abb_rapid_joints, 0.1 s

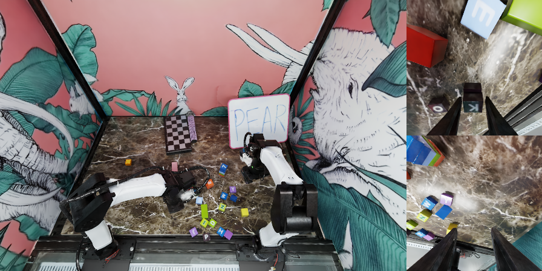R joints 2 91 68 -69 0 -22, 269 -294 105, -1 0 -100, 40 -92 -1, 59. L joints -55 102 63 -51 -1 12, 170 53 32, 0 1 -100, -93 -37 0, 40. Camera -111 -73 895, 62 1 -78, 1 -100 0
T_ROB_R: MoveAbsJ [2.0,90.7,68.3,-68.9,0.1,-21.7], vmax, fine, tool0;
T_ROB_R: g_MoveTo 59.0;
T_ROB_L: MoveAbsJ [-55.3,102.2,63.4,-50.9,-0.7,12.0], vmax, fine, tool0;
T_ROB_L: g_MoveTo 40.5;

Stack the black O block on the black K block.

T_ROB_R: g_MoveTo 59.9;
T_ROB_L: MoveAbsJ [-55.4,101.8,64.7,-52.0,-0.8,12.0], vmax, fine, tool0;
T_ROB_L: g_MoveTo 40.3;
